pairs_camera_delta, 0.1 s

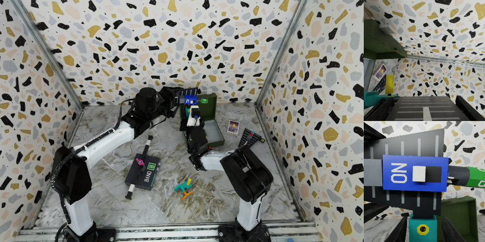R 37 -47 847, -7 -87 49, 99 0 13, 46. L -18 -102 803, 64 -44 62, 8 -77 -63, 77. Camera 884, 0 -64 -77

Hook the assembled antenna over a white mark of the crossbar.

R: position x=+0 y=+1 z=+2 rotation rx=-0.3 ry=+0.4 rz=+0.0 grip=+1 | L: position x=+0 y=-2 z=-4 rotation rx=+0.7 ry=+0.4 rz=-0.4 grip=-41
